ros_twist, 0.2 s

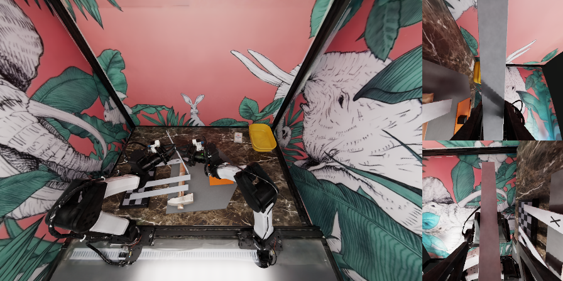R 351 107 201, 20 98 -3, -4 -3 -100, 70. L 385 144 202, 70 -71 -1, 2 0 100, 30. Camera -43 -67 796, 64 1 -77, 3 -100 1

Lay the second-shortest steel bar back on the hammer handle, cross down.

right_twist: {linear: {x: 0.001, y: 0.001, z: -0.004}, angular: {x: -0.01, y: 0.01, z: -0.01}}
right_gripper: {position: 0.070}
left_twist: {linear: {x: 0.000, y: 0.000, z: 0.000}, angular: {x: 0.00, y: 0.00, z: 0.00}}
left_gripper: {position: 0.000}
